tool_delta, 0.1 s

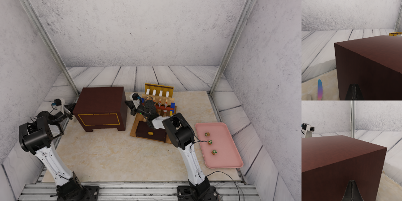R -162 693 607, -88 -6 48, 48 1 88, 0. L -490 702 598, 62 -6 78, 79 -2 -62, 0. Camera 881, -1 74 67, 100 1 0

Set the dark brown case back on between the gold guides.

R499496518500500500500 L503519515499500502500
